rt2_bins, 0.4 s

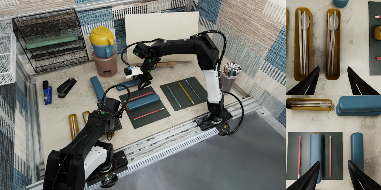R 327 -1 99, 2 48 -88, 100 0 2, 70. L 156 230 43, 45 -6 -89, -3 -100 5, 68. Camera -382 294 851, 61 -28 -74, -42 -91 0

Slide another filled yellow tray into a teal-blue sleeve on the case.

0 159 131 128 120 124 129 64 128 128 128 128 128 128 68
